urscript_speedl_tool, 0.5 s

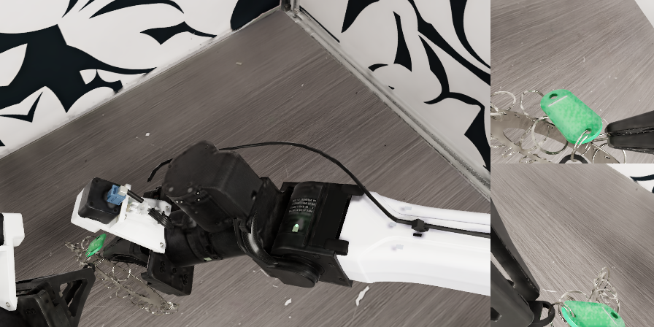R -147 529 195, -86 50 3, 6 4 100, 2. L -186 534 163, 39 58 71, 86 -50 -7, 17. Camera 753, 0 86 50, 100 0 0

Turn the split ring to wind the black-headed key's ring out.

speedl(in_tool([-0.001, -0.001, 0.000, 0.00, 0.00, 0.01]), a=5) # right
rq_move(255) # right
speedl(in_tool([-0.011, 0.019, 0.011, 0.00, 0.00, 0.00]), a=5) # left
rq_move(253) # left
